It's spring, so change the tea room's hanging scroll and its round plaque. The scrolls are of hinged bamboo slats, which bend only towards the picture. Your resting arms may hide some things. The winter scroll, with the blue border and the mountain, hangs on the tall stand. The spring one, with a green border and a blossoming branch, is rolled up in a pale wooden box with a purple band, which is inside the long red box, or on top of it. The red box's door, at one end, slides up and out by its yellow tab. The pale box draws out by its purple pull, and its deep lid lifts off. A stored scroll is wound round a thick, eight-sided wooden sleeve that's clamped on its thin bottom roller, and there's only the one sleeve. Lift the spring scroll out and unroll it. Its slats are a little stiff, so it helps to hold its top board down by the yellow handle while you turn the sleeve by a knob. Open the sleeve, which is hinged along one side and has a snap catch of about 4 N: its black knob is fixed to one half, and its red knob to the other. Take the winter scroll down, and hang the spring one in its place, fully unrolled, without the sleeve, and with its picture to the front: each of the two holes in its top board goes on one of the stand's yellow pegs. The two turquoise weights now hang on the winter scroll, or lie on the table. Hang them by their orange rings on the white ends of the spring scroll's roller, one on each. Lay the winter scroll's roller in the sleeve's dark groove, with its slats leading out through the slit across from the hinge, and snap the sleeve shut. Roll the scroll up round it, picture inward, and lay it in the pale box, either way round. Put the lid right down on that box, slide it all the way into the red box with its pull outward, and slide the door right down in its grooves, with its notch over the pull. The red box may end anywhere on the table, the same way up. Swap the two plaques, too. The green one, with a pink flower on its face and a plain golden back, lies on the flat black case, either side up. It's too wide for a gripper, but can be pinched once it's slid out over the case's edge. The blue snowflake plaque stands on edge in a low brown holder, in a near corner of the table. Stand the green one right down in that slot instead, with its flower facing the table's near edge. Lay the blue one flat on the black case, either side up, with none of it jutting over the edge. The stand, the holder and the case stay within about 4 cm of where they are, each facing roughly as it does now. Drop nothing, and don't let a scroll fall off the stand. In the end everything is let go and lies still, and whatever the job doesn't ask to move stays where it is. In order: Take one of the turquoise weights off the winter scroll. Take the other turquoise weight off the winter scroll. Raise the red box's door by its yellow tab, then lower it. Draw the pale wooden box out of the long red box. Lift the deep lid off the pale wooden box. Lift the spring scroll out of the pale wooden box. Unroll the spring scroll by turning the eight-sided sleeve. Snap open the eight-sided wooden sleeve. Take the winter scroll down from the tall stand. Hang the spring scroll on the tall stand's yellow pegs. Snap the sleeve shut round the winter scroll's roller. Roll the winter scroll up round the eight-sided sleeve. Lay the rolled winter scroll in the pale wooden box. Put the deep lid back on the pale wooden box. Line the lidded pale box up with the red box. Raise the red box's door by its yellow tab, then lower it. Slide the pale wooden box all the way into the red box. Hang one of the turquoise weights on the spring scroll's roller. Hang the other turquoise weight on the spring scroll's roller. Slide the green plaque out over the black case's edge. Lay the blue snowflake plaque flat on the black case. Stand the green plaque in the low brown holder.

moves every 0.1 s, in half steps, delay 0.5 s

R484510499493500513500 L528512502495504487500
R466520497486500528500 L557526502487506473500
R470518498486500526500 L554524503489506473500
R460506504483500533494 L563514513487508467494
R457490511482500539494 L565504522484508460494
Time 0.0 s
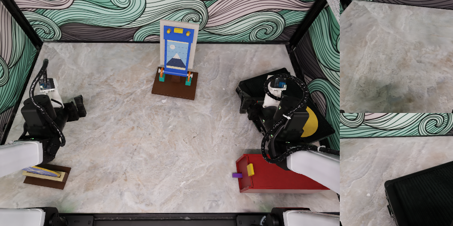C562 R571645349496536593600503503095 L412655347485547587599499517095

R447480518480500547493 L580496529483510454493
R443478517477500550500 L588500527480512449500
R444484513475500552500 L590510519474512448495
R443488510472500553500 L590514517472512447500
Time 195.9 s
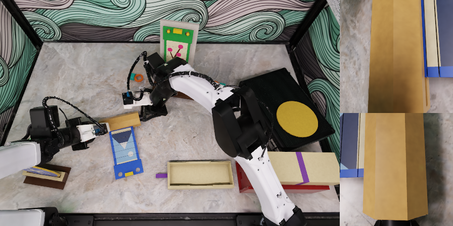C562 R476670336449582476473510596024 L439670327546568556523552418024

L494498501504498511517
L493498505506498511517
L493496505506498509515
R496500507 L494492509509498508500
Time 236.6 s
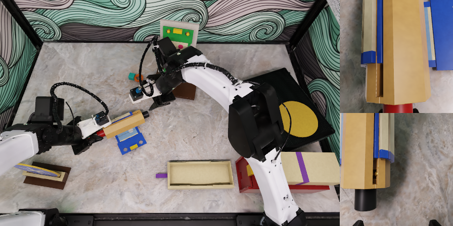C562 R479659345443582489452478585057 L442667318544582536544516412024

R501514486490498498500 L488482538545486518490
R500512492494498499500 L486482536538484512490
R498504498 L485486532531484509490
R496496501 L484488527527484508490
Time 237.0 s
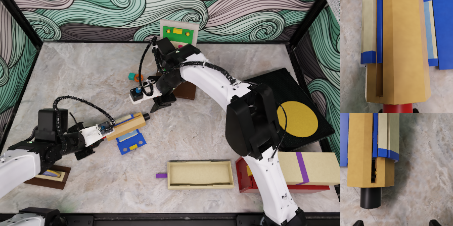C562 R480659343446583485452484586057 L443668317535578552539538416024

R495494503 L484486527522484505490
R498496502 L482486527518484504490
L480486526514484503490
L482486527514484503490
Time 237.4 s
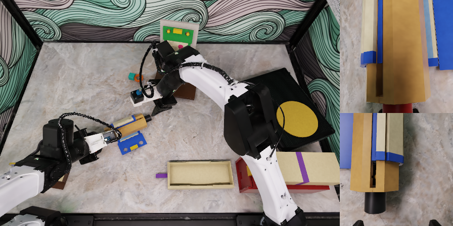C562 R481662341447583481451489587057 L444669317531572562536551422024

L482486527514484503490
L483486525514486501490
L487488524510488500490
L492488521509490498490
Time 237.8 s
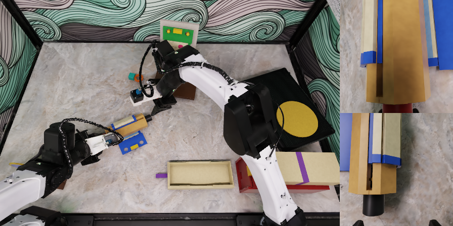C562 R481661341446582481451488587057 L444669317531571564535554423024

L497490516507494497490
L499488512507498497490
L505490507
L507492506
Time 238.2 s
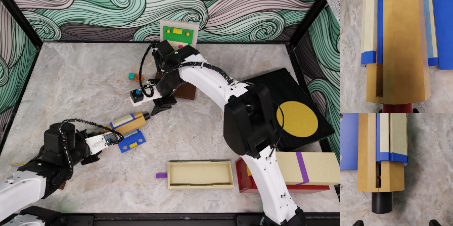C562 R481661341446582481451488587057 L442669318526569567537557427024

L505494503
L506496501
L504498499
L505500497
